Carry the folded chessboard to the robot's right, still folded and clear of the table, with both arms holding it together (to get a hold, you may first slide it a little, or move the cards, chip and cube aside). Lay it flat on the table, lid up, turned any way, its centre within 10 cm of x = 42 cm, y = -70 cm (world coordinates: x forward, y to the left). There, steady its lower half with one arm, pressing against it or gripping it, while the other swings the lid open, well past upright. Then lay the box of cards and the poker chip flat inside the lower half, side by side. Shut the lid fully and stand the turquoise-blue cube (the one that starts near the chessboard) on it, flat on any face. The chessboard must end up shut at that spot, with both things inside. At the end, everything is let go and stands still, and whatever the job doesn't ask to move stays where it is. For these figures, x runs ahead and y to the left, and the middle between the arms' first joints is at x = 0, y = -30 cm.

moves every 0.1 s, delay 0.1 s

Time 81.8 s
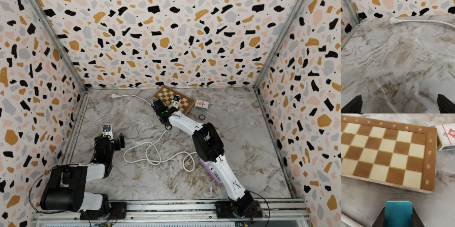C555 R503732411526570567594499465028 L419723370488542590599507510095

R467501516500472500500
R468500516500473501500
R473502514500477501500
R479506513500481501500
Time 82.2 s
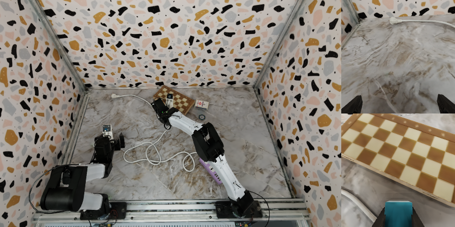C555 R495732415510570570599499487028 L419723370488542590599507510095

R484507513500485501500
R489504514501488502500
R492501515501490503500
R495499515502493503500
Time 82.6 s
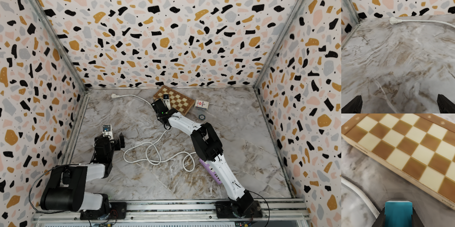C555 R493736416504572570600497498028 L419723370488542590599507510095

R497499514502495503500
R498500513502496503500
R498500511501496503500
R497498509502496504500
